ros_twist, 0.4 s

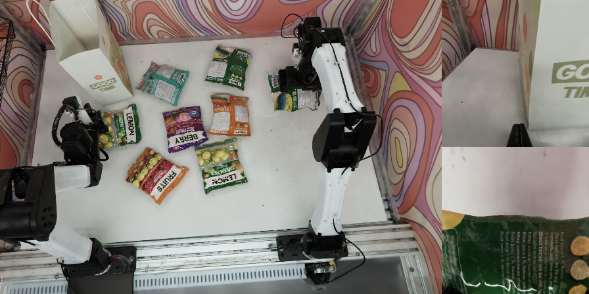R 465 -309 95, 3 0 -100, -2 -100 0, 84. L 448 342 95, 94 20 -26, 21 -98 -1, 0. Camera 31 -43 890, 31 -2 -95, -7 -100 0

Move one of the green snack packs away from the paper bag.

right_twist: {linear: {x: -0.126, y: -0.037, z: 0.023}, angular: {x: 0.01, y: 0.02, z: 0.00}}
right_gripper: {position: 0.082}
left_twist: {linear: {x: 0.000, y: 0.000, z: 0.000}, angular: {x: 0.00, y: 0.00, z: 0.00}}
left_gripper: {position: 0.000}
